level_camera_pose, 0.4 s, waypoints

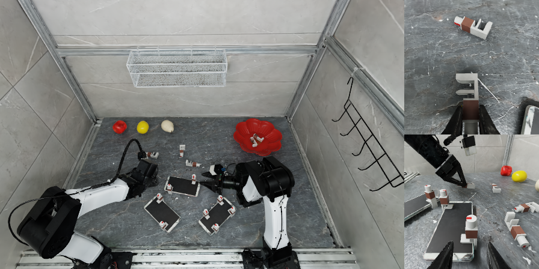R 4 822 434, -97 12 20, 20 0 98, 39. L -246 828 452, -8 78 62, 99 -3 16, 17. Camera 879, 0 76 65, 100 0 0
R501705358403512520520500598039 L439707363492578562599497516017

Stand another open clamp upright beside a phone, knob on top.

R501705358403512520520500598040 L451701363516598513577480560000
